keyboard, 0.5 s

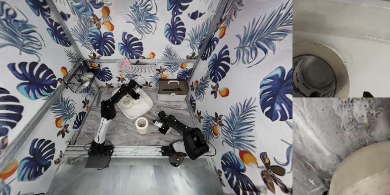R 150 868 316, -4 100 2, 60 1 80, 24. L -103 778 653, 31 90 30, 71 -1 -71, 46. Camera 891, 0 77 64, 100 0 0

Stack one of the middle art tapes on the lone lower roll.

R> d2 r16 s1 z20 L> d7 f43 w10
